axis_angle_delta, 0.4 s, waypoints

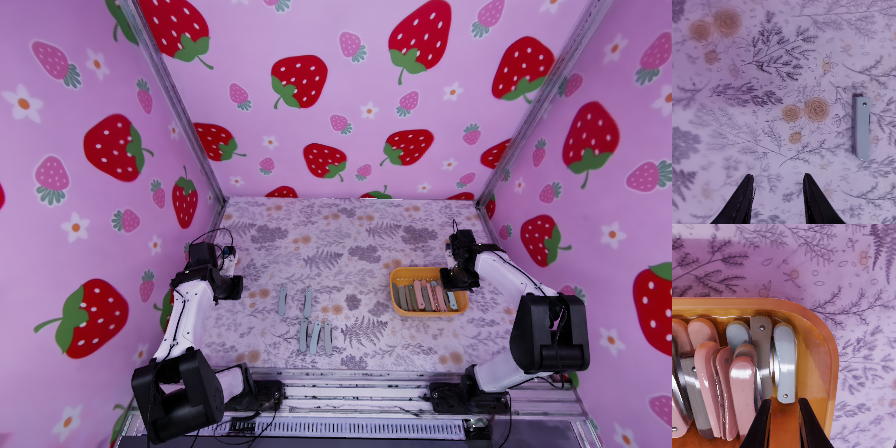R 302 -321 82, 17 -15 -97, 0 -99 16, 18. L 261 368 126, 36 -1 -93, -1 -100 1, 34. Camera -104 52 895, 63 1 -78, 1 -100 0

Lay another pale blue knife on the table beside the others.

right position: -0.1 -0.9 -5.9; rotation: 0.12 0.44 0.89 0.9; gripper: 1.9
left position: 0.0 0.0 0.0; rotation: -0.02 -0.94 -0.35 0.1
